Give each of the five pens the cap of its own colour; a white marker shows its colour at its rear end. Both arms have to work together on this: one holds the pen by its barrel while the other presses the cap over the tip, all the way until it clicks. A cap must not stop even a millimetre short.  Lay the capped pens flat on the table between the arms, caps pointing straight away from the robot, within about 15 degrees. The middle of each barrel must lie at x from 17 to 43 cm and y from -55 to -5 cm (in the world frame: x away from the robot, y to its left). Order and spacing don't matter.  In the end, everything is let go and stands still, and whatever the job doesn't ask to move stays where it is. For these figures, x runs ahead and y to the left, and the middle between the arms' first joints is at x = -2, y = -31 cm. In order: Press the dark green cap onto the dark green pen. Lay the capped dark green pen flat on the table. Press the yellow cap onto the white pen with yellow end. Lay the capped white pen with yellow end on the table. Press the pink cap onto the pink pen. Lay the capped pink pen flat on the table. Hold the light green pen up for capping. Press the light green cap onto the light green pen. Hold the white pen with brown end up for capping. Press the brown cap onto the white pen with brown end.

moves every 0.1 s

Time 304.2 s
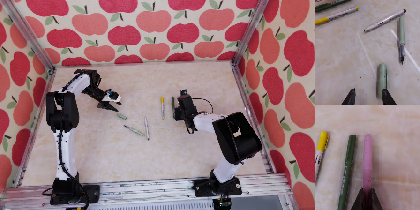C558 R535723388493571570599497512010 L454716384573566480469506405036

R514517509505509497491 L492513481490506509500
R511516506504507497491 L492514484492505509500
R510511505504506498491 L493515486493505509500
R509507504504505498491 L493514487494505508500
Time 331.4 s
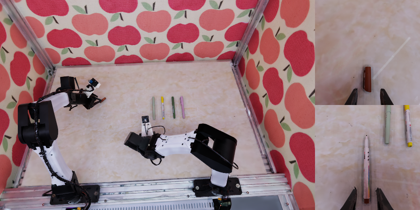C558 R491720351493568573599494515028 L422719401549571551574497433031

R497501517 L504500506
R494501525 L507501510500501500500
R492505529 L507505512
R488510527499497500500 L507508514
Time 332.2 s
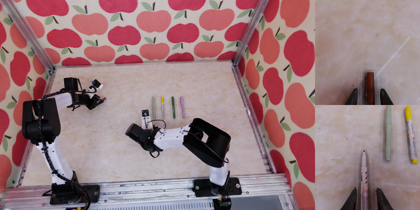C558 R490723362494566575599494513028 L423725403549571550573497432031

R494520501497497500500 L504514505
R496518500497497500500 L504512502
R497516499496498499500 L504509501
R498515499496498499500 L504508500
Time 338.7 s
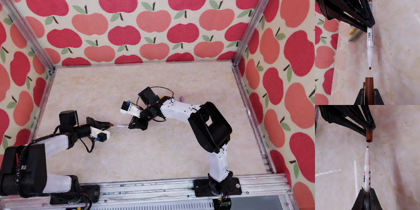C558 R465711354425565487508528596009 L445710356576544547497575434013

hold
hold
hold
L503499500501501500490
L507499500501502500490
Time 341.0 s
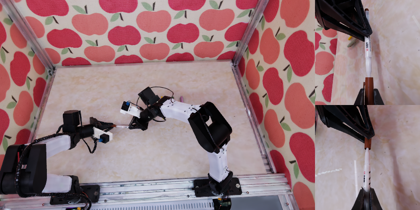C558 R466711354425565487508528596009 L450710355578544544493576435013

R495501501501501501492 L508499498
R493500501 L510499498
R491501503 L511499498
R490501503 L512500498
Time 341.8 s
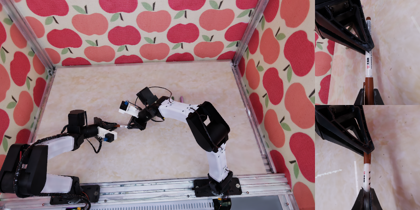C558 R464712354426566488510529595009 L454711355577546544495574433013

R482498502502500502492 L521498494503502499490
R479496503503500503492 L524495494504503499490
R475494503504500504492 L527493493505505498490
R473491504504500505492 L528489493506507497490
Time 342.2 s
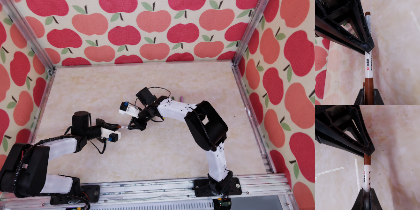C558 R464715355428569487512531594009 L455714355571551548496571430013

R472489503505500506492 L528486492507509495490
R472488503505499507492 L528484491507512494490
R472487502506499508492 L528483489507513493490
R472487502506498509492 L528482489507514492490
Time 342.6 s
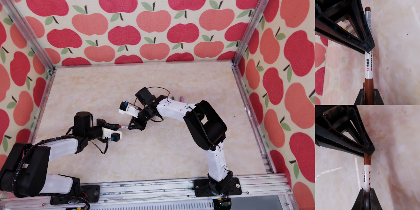C558 R464715355430570487514532594009 L455715356568553550496571429013

R472486502506498509492 L528482489508514492490
R472486502506498509492 L528481489508514492490
R472486502506498509492 L528481488508514492490
R472486501506498509492 L528481488508514492490
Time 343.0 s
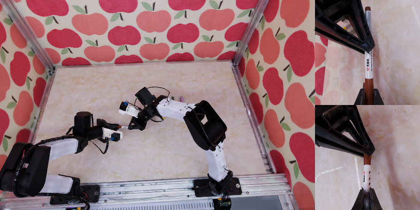C558 R465716355430570487514532594009 L455715356568553550496571430013

R472486501506498509492 L528481488508514492490
R478486501506498510492 L518481489508514492490
R484486500506498510492 L509481490507515492490
R489486499506497510492 L502481491507515492490
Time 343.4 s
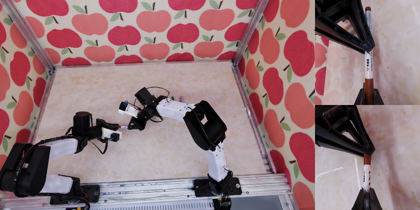C558 R463715355429569488515531594009 L454714356569552550496572431013

R496487499506497509492 L497482491506514492490
R499487499505497508492 L502483491505513492490
R502488497504497506492 L506485491505511493490
R503490497503497504492 L508487492504509494490
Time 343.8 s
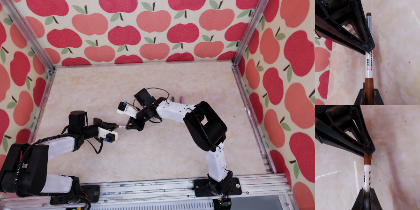C558 R462714355426567489513530595009 L453713356573549547494574433013

R503491498503497503492 L507489493503507495490
R503492498503497503492 L507489493503507495490
R503492498503497503492 L507489493503507495490
R503492498503497503492 L507490494502506495490
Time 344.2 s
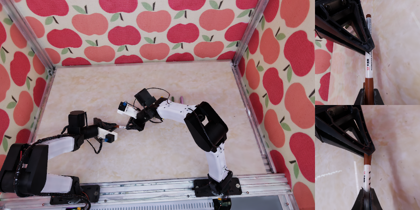C558 R462713354426566489512529595009 L453712355575547546493575434013

R501494499503497503492 L506491495502505496490
R500496500502498502492 L504494496501503497490
R499498501 L503497497
R498499501 L503498498
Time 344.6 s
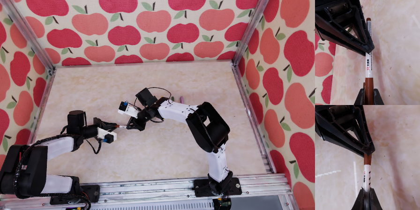C558 R463712354425565489510528596009 L454710355577545545493576435013

L503499498
L502499498
L502499498
L502499498
L502499498
L502499498
L502499498
L502500498
L502500498
L502500499
L502500499
L502500499
L502500499
L501500499500501500524
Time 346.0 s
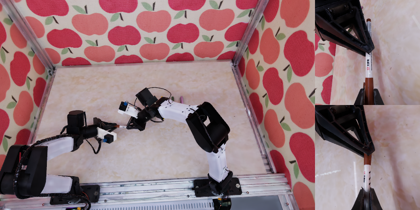C558 R463712354425565488509528596009 L454710354578544544494576435015

L501500499500501500524
L500501500500500500519
R504504497498501498492 L487508510500492506500
R506508494496501496492 L483511515500489508500
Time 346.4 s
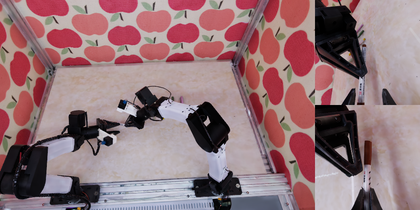C558 R461709356422562491508524597009 L458707350586538535493576435036

R507508494496501496492 L484511514500489509500
R507508494496501496492 L483506509500489509500
R507508495496501496492 L484500503500489508500
R507500498498504497492 L479493495500488507500
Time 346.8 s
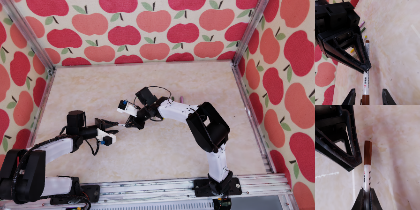C558 R462710355423564490509526596009 L457705350584538539494577437036

R508491502499508498492 L473493489499487507500
R511487511503520498492 L458499498496480506500
R514481520507530499492 L447504508494476506500
R517487533511543498492 L447514514493476505500
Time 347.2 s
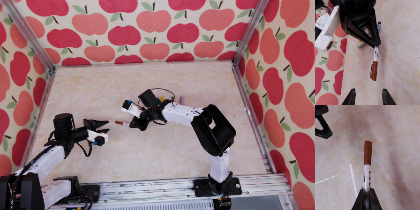C558 R468711357428569505529525592009 L445699350576538552503579438036

R516495544514553498492 L452517515493478505500
R518510551515560496492 L468514512495485505500
R521518556516564494492 L479514508496489505500
R524511559516566493492 L487512506496492505500
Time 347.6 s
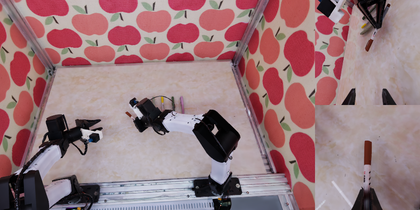C558 R475717368449574545574509567009 L438701352571539559510577437036

R527508559515566492492 L488511506497493505500
R525504552512558493492 L488511506497493505500
R524501543511550494492 L489511506497493505500
R522508528508536495492 L490509505498494505500
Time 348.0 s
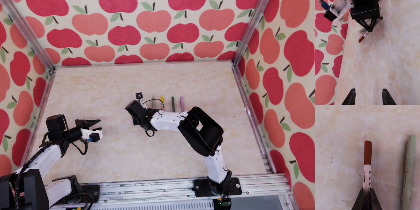C558 R482721382486571569598498522009 L437702353569541560510576436036

R519517516506524496492 L492507504498495504500
R514519508504514496492 L494505503499496503500
R508516505504509498492 L496503502499498502500
R504509505504506499492 L498502501
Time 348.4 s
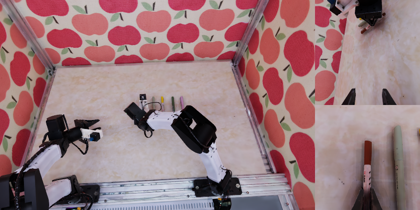C558 R486726383498571570600495508009 L435703354565544562510576436036

R502505505505504499492
R501502505505503499492
R501502504504502499492
R501502503504502499492
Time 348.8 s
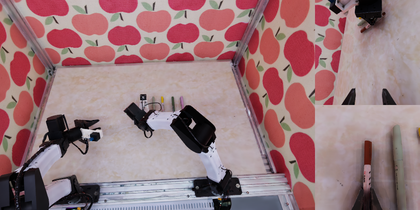C558 R487727384499571571600495507009 L435704354565544562510576435036

R501502503504502499492
R501503502503502499492
R502502501
R502501501501501499532
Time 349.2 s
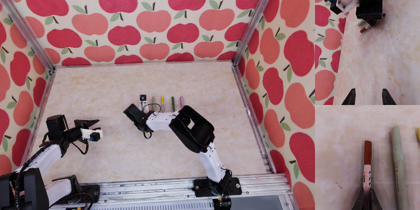C558 R487727384500569573600494505013 L435704354565544562510576435036

R501500501501500500532 L501498500
R500500500500500500524 L501498500
L501498500
L501498500
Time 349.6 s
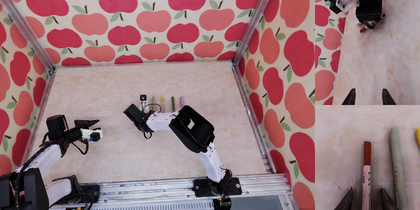C558 R487727384501568573600494505039 L435704353565545562510575435036

L501498501
R500488500 L501498501
R500475500 L501498501
R505462500 L501498501
R508449501 L500498501
R524443502 L500498501
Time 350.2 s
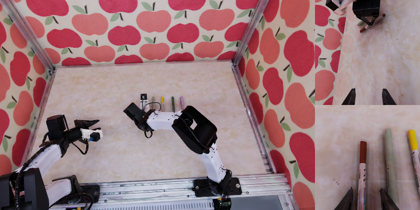C558 R489722383502569572600492505039 L435704353565545562510575435036

R537445502502499503500 L500498501
R562460500 L500498501
R578476497498497500500 L500498501
R583486496498495500500
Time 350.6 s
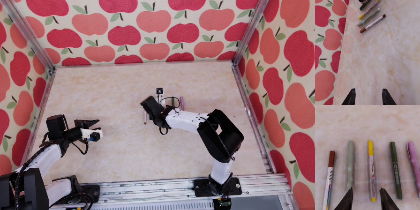C558 R512712382506569572600491500039 L435704353565544562510576435036

R579485499500494503500
R574484500502492504500
R571484501503491505500
R565485501503490504500
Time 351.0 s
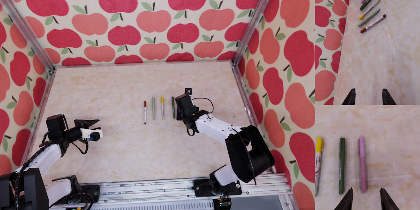C558 R544710380508571570600492497039 L435703354565544562510576435036

R560486501503489504500
R543486502503487503500
R529487502503487503500
R509492502504487503500
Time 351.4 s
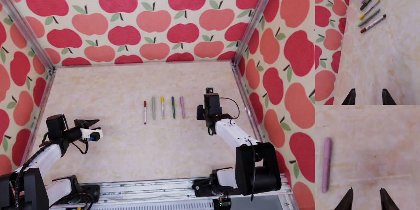C558 R563709380507571570600493497039 L435703354565544562510576435036

R497498501504488503500
R491497501504490503500
R491493504504492503500
R492489506505494503500
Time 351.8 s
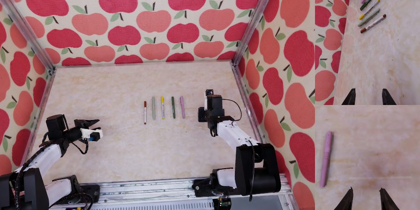C558 R563711379503572570600493503039 L435703354565544562510576435036

R493489506505495503500
R494489505505496503500
R494490505504496503500
R495491504504497502500
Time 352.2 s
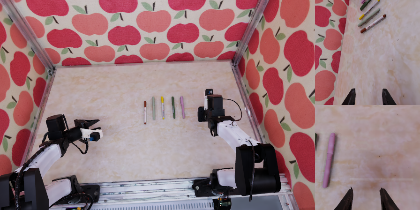C558 R562710379500571571600494505039 L435703354565544562510576435036

R497492503503498502500
R498493502503499501500
R499496501
hold
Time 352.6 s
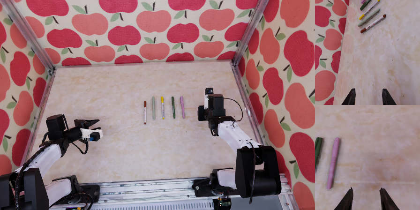C558 R561708380498568573600496507039 L435703354565544562510576435036

hold
hold
hold
hold
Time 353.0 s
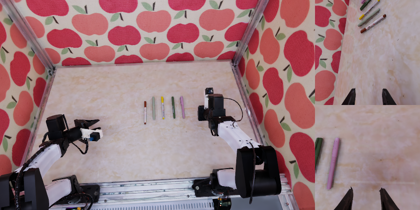C558 R561708380498568573600496507039 L435703354565544562510576436036

hold
hold
hold
hold
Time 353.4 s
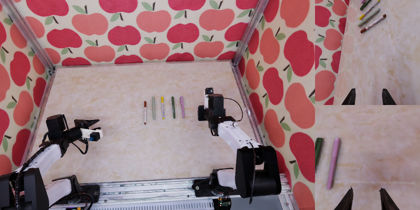C558 R561708380498568573600496507039 L435703354565544562510576436036

hold
hold
hold
hold
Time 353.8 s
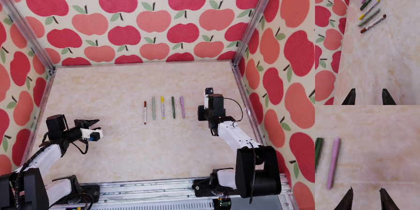C558 R561708380498568573600496507039 L435703354565544562510576436036

done
